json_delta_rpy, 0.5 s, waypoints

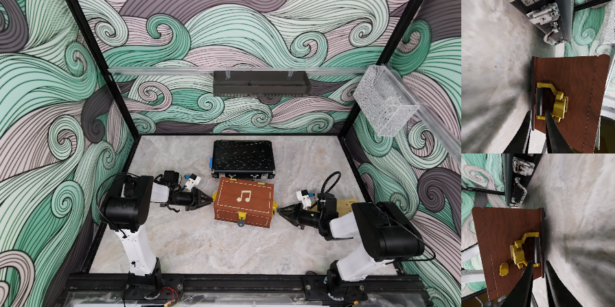R 263 -159 41, 42 80 -42, -10 -43 -90, 19. L 313 135 39, 14 -89 -43, -5 -44 90, 21. Camera -139 40 871, 65 1 -76, 0 -100 0

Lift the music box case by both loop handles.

{"right": {"position": {"x": 14.7, "y": 23.4, "z": -11.7}, "rotation": {"roll": -0.4, "pitch": -1.0, "yaw": -0.2}, "grip": 0.21}, "left": {"position": {"x": 8.2, "y": -22.7, "z": -9.6}, "rotation": {"roll": -0.1, "pitch": -1.1, "yaw": 0.5}}}
